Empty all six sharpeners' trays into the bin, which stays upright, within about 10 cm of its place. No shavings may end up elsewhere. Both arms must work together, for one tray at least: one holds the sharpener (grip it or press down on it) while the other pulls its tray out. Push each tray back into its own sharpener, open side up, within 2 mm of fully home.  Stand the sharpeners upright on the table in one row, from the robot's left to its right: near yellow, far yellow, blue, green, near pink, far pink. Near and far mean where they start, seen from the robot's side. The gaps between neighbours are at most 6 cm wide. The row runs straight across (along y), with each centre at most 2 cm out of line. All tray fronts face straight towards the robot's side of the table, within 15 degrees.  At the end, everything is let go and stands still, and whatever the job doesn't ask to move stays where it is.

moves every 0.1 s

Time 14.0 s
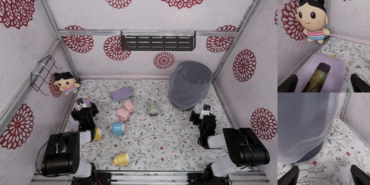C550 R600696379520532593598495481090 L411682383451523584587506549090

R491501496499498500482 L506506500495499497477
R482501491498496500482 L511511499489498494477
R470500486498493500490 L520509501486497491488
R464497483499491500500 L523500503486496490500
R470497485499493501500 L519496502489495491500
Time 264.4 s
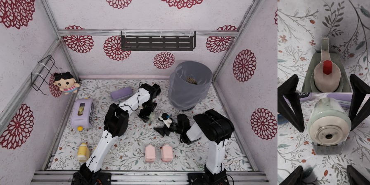C550 R529714368418540541546504589076 L514707378507600493550503587088

R488492511504500502500 L501500502
R490493510503500501500
R494495507
R496495506
R497496505 L500500500500501500491
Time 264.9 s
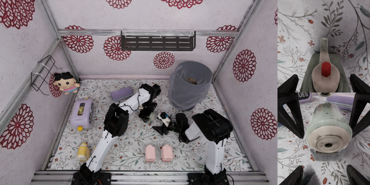C550 R527713369418539541546502589076 L514708378507600493550502587086

R497496505 L500498500500501500491
R497495505 L500498500500501500482
R497496504 L500498500500501500482
R498498502 L500498500500500500482
L500498501500500500482
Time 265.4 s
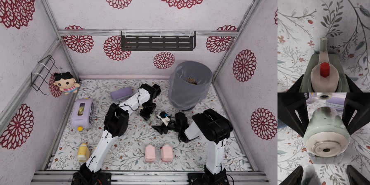C550 R526712370418538542546502589076 L514708378507600493550502586058

L500498500500500500482
L500498500500500500482
L500498500500500500491
L500498501500500500491
L500502501500500500491
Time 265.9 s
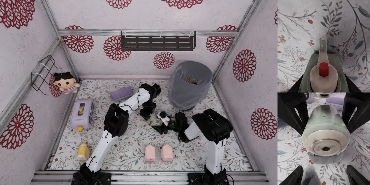C550 R526712370418538542546502589076 L514707378507600493550502586057

L500507500
L499511499
L499512499
L500511499
L500508500
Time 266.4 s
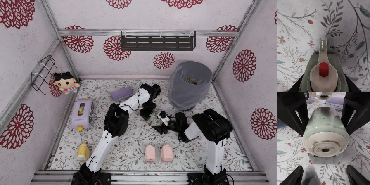C550 R526712370418538542546502589076 L514708378507600493550502586057

L500508500
L500508500
L500508500
L500508500
L500508500
L500508500
L500507500
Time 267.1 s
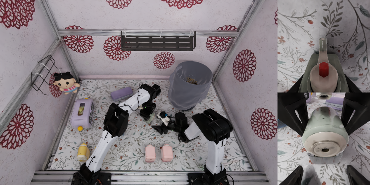C550 R526712370418538542546502589076 L514708378507600494550502586057

L500508501
L500508501
L500507501
L500507500
R497500502501500501491 L500508500
R494501503501500501491 L500508500
R492502504500500500488 L499509499
R492502504500500500493 L499509499
R493502505 L499510499500500500490
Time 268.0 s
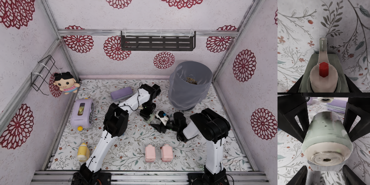C550 R523712372417536542545500589062 L514708378507600494550502586057

R495505504 L499510500
R498505503 L499510500
R500504501 L500510501
R501503501 L499510500
R501504500 L499510500
R501504500 L499510500
R501504500 L499510500
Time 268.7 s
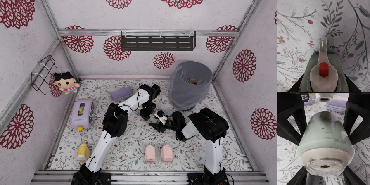C550 R522712372417537542545501589062 L514708378508600495550501586057

R501503500 L499510500
L499510500
L499510500
L499510500
L499510500
L499510500
L499510500
L499510500
L499510500
L499510500
L499510500
R500500499500500500495 L499510500
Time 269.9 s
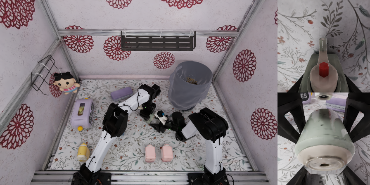C550 R522713372417537542546501589061 L514708378508600495550500586057

R500501498500500500495 L499510500
R500501498500500500492 L499510500
R500501498500500500492 L499510500
R500500498500500500492 L499510500
R500500498500500500495 L499510500
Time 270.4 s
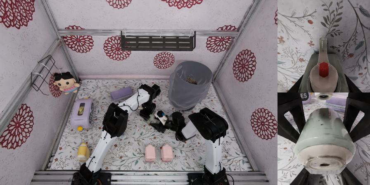C550 R522713372417538542546501589055 L514708378508600495550500586057

R500500498500500500495 L499510500
R500500498500500500506 L499510500
L499510500
L499510500
L499510500
L499510500
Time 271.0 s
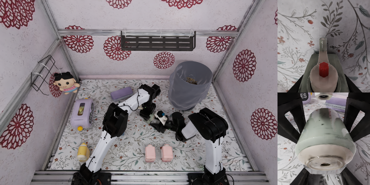C550 R522713372418537543546501589055 L514708378508600495550500586057

L499510500
L499510500
L499510500
L499510500
L499510500
L499510500
L499510500
L499510500
R507498494 L499510500
R513497488501499501500 L499510500
R520497484 L499510500
R521496482501497501500 L499510500
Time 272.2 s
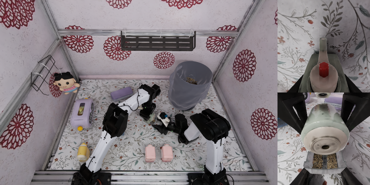C550 R527713369419538544548501587055 L514708378508600495551501586057

R522496482501496501500 L499510500
R521496483501496501500 L499510500
R514495487502495501500 L499510500
R512495490502496501500 L499510500
R513495494502498500500 L499510500
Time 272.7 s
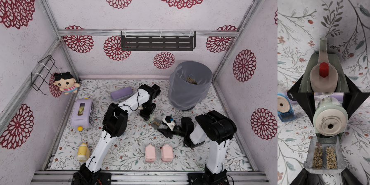C550 R534713363417538541546503589055 L514708378508600495551501586057

R514495495 L499510501
R511495498 L499510500
R509495499 L499510500
R508495500 L499510501
R509495499 L499510500
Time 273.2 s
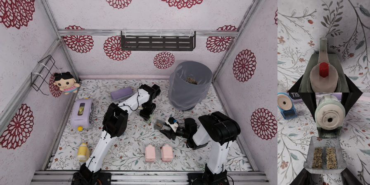C550 R538713361417538541546503589055 L514708378508600495551501586057

R508495500 L499510500
R505496503 L499510501
R503496507 L499510500
R502496507 L499510500
R502496507 L499510500
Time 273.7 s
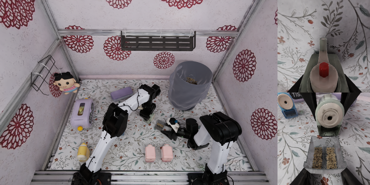C550 R539713360417538541545503589055 L514708378508600495551500586057

R502496507 L499510501
R502496507 L499510500
R501496507 L499510501
R501496506 L499510501
R500497504 L499510500
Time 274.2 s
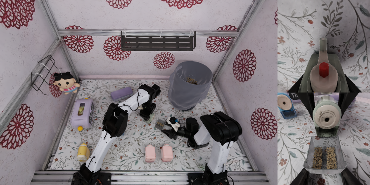C550 R540713361417537542545502589055 L514708378508600495551500586057

R500498502 L499510501
L499510501
L499510500
L499510500
L499510501
L499510500
R500500499498501500500 L499510500
R501501498497501500500 L499510501
R503491497494503501500 L499510500
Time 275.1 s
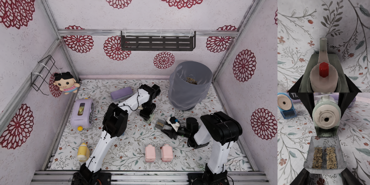C550 R540713361417538541545503589055 L514708378508600495551500586057

R506480496491504502500 L499510501
R509463496489506504500 L499510500
R512457494486508505500 L499510500
R513453496483508506500 L499510501
R513451500481509506500 L499510501
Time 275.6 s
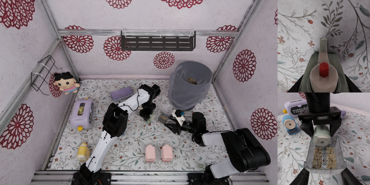C550 R543692363418534546551507586055 L514708378508600495551500586057

R513450506480509506500 L499510501
R513451508479509507500 L499510501
R513453509479509507500 L499510500
R513453510479509507500 L499510500
R512450511481508508500 L499510501
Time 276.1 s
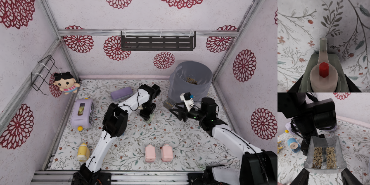C550 R548665370420532551559522578055 L514708378508600495551500586057

R512447511482508508500 L499510501
R513446512483509508500 L499510501
R514446514483509508500 L499510500
R518450519482509509500 L499510501
R522456524481509509500 L499510500
